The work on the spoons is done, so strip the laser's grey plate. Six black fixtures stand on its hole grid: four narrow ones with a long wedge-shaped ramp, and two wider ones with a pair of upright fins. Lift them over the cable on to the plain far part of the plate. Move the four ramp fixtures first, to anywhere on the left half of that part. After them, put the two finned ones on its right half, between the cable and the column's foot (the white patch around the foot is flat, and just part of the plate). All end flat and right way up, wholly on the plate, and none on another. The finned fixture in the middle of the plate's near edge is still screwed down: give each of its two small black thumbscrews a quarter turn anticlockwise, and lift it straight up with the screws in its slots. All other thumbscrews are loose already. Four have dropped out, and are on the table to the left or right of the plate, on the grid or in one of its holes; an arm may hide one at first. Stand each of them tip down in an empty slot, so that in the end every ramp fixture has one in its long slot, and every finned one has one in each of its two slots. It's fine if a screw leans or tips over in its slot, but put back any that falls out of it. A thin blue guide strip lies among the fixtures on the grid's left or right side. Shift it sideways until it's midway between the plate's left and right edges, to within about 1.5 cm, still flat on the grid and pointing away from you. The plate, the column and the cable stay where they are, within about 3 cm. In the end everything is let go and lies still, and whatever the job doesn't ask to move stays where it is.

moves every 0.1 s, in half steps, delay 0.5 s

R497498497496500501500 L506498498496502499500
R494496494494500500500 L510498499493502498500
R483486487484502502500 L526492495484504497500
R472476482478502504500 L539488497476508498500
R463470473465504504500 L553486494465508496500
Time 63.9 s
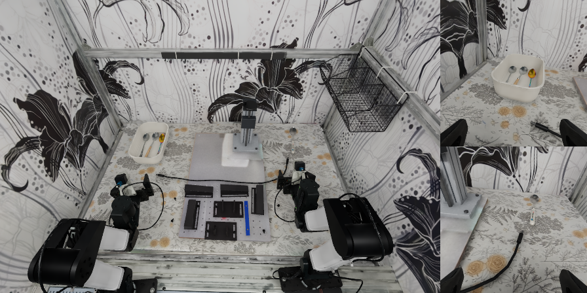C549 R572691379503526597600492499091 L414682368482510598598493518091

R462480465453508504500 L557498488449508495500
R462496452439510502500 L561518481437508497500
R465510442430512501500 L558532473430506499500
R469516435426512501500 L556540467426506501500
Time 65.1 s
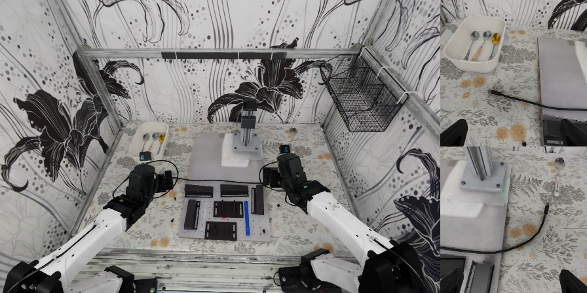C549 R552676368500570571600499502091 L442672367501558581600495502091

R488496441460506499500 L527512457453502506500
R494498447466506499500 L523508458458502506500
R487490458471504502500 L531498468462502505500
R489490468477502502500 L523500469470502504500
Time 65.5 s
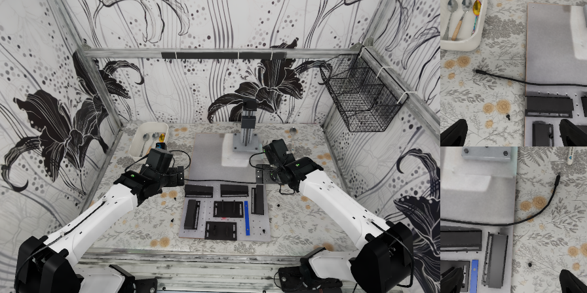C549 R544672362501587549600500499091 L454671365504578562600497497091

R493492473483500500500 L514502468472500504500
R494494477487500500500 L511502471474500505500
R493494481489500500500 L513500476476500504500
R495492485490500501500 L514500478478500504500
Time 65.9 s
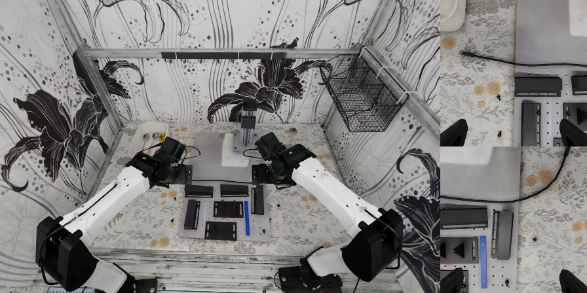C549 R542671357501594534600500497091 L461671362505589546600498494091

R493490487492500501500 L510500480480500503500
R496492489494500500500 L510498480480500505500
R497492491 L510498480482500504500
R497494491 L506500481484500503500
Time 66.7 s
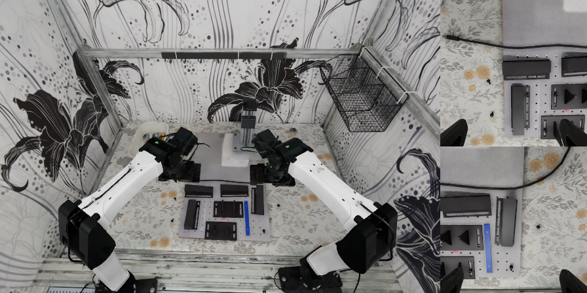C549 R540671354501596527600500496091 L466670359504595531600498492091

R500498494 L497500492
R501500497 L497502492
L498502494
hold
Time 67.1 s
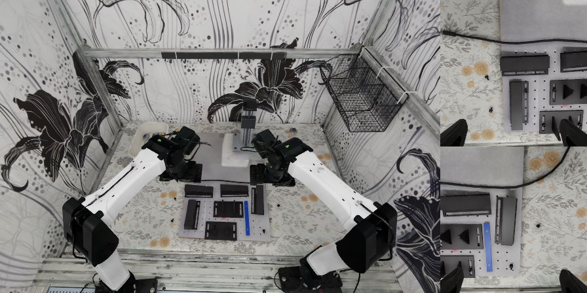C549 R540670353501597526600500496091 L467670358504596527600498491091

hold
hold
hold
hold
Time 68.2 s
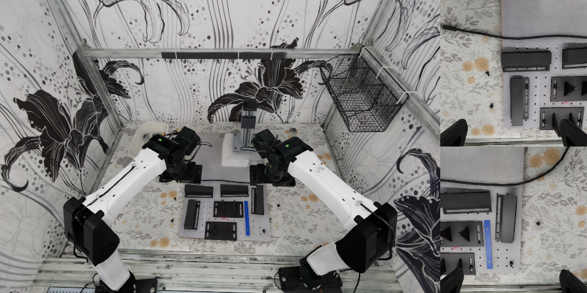C549 R540670353501597525600500496091 L467671357503597525600499492091

L509524507552492490500
L512530509557492488500
L503528501548492492500
L504520501547492490495
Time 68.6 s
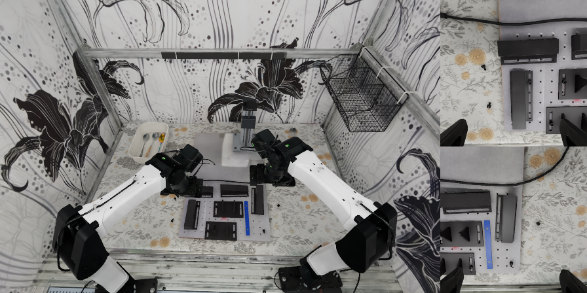C549 R540670353501597525600500496091 L466683347502595533599502489091

L509508514548490487495
L502516506547490490490
L502508506539492490490
L501498510535492490490
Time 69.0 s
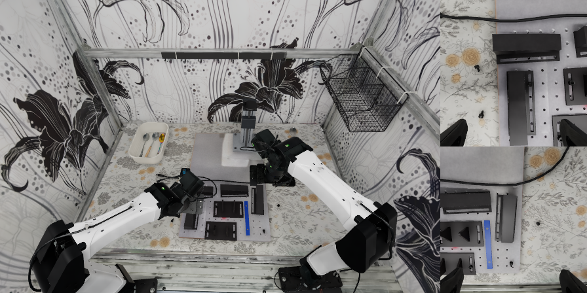C549 R540670353501597525600500496091 L467693341503588548599503488091

L500492513532490489490
L499494509529492492490
L496498506525492493490
L495498504523494494490
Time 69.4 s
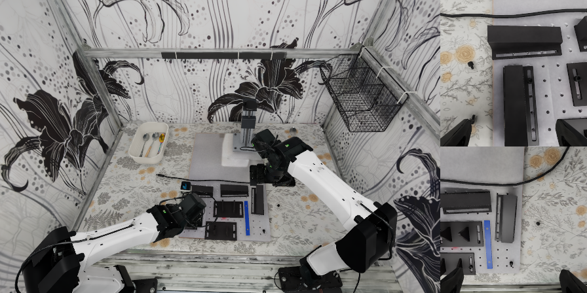C549 R540670353501597525600500496091 L468699339504579561599503489079

L493496505521494495490
L493498505520494495490
L493498505520494495490
L491498505518494496492
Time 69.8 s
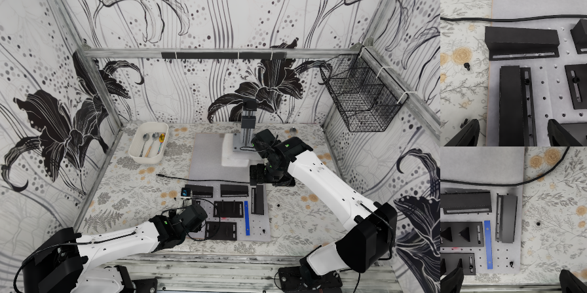C549 R540670353501597525600500496091 L469700339506573569599502490064

L489498506514494497500
L490494508510494499500
L489494506508494499500
L489496506509494501500
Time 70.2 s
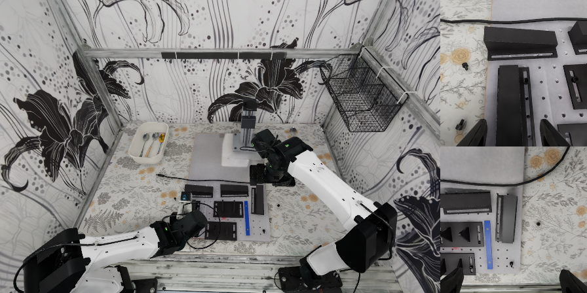C549 R540670353501597525600500496091 L469702338507568573600500490049

L489496506509496501500
L489498504507496502500
L490500501
L496498501
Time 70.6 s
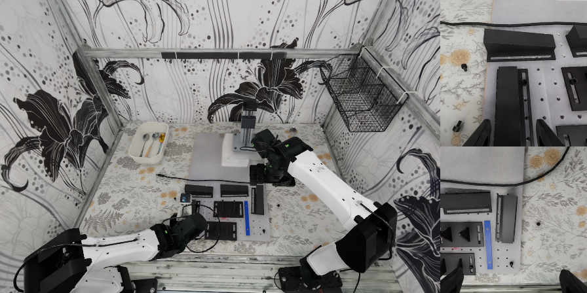C549 R540670353501597525600500496091 L470702338507566574600499491045

hold
hold
hold
hold
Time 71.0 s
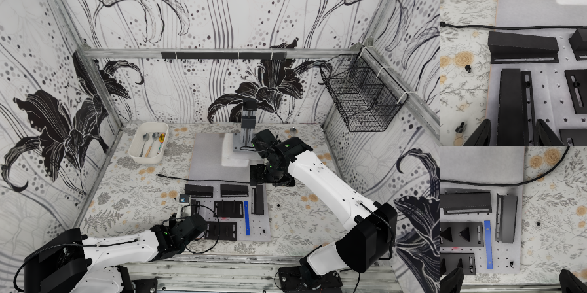C549 R540670353501597525600500496091 L468701339505564577600500493045

L499506498
L499512498
L499526498
L502538499
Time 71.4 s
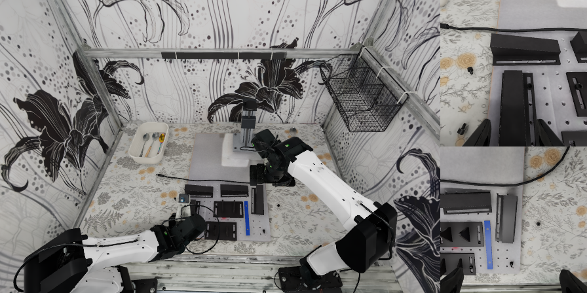C549 R540670353501597525600500496091 L468701339505563577600500493045

L502544499498500501500
L504542501
L508526504
L508514504
L508504504
L505502502
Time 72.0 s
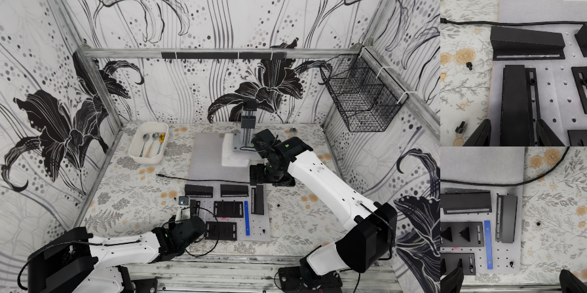C549 R540670353501597525600500496091 L467707338504564577600502493045

L503504501
L500506500
L500506500498500501495
L500506500498500501495
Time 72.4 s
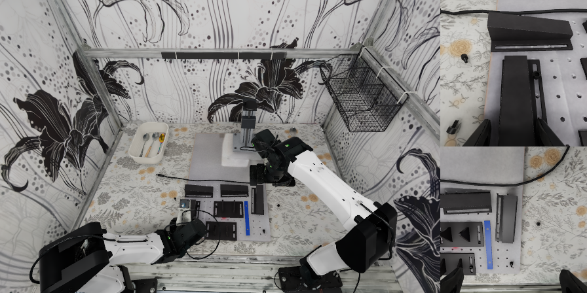C549 R540670353501597525600500496091 L467710338505564577600501493045

L500504500498500501490
L500502500498502501490
L500502500497502499490
L502502499497502499490
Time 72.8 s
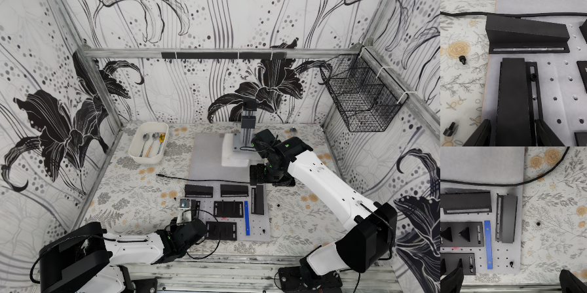C549 R540670353501597525600500496091 L468710338505563577600500493043

L503502497497502499490
L501502497498502501490
L501502497498502501495
L501502497498502501495
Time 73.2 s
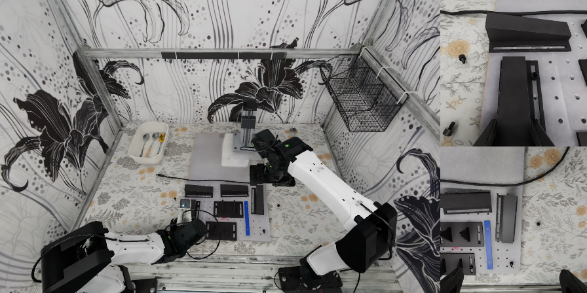C549 R540670353501597525600500496091 L468710338505564577600501493030

L504496499499502498495
L504490501501502496505
L506486500502502493500
L507482502504502492500
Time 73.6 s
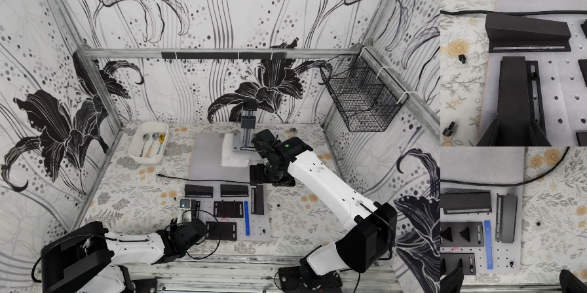C549 R540670353501597525600500496091 L468710338505564577600501493029

L508478504504500492500
L508472506506500492500
L509468507506500492500
L509464507506500492500
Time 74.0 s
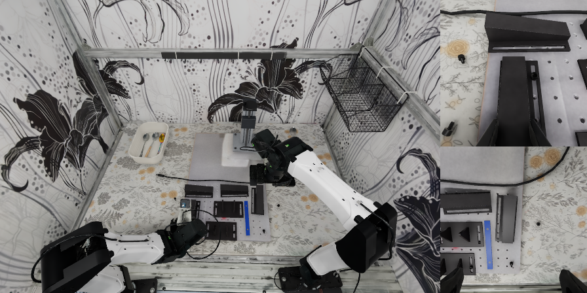C549 R540670353501597525600500496091 L468710338506564577600500493029

L509452507506500494500
L505442509505498496500
L510428522506498498500
L511422532
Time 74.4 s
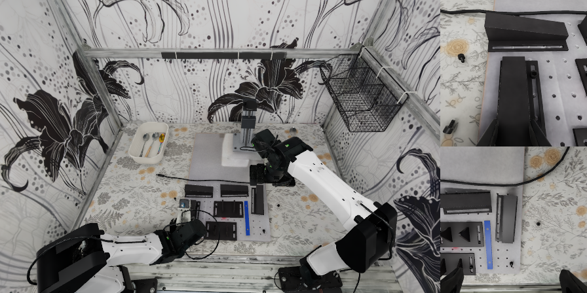C549 R540670353501597525600500496091 L468709338507564577600498492029

L512438557
L513454574
L515470567
L523482572
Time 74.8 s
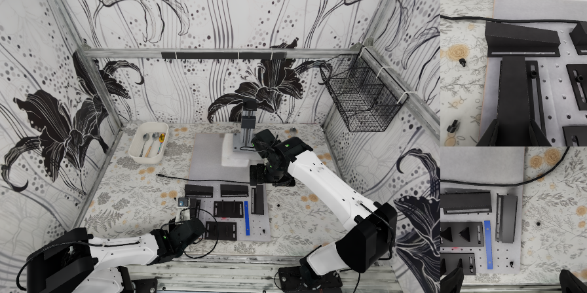C549 R540670353501597525600500496091 L469703338510563577600495492029

L530484579504504501500
L534480596508502499500
L532476580509504497500
L535472581509504497500
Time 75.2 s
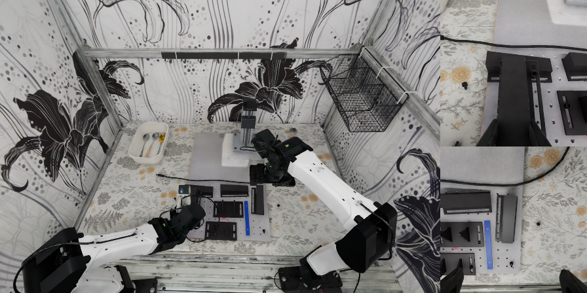C549 R540670353501597525600500496091 L470696348507563577600496495029

L534472585509504497500
L538474601509502497500
L530478580509502497500
L529478581509502497500
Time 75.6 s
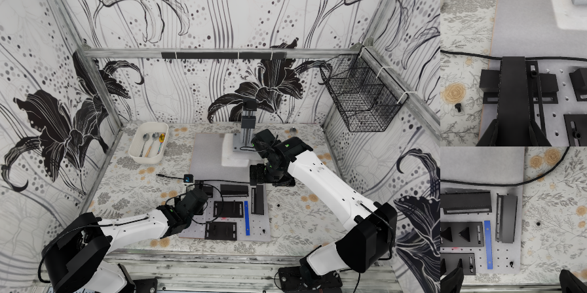C549 R540670353501597525600500496091 L472698358506565576600498494029

L530478585508502497500
L531478601509502497500
L525480582508500497500
L523484577508502499500
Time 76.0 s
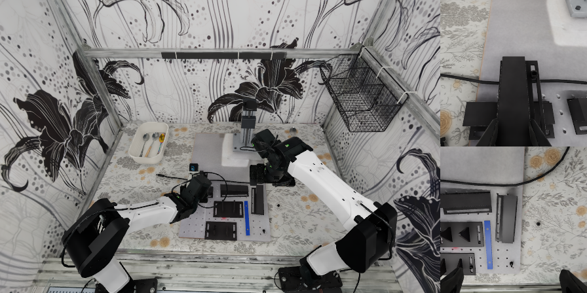C549 R540670353501597525600500496091 L476698370506565576600498494029

L527484582506502500500
L528484596506502500500
L519486578
L516490575
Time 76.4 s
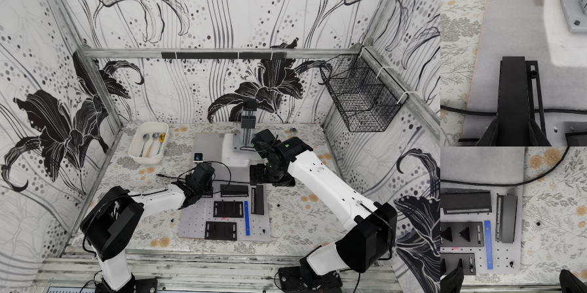C549 R540670353501597525600500496091 L480698382507564576600498493029

L519492578
L524492593
L516494575
L515496571
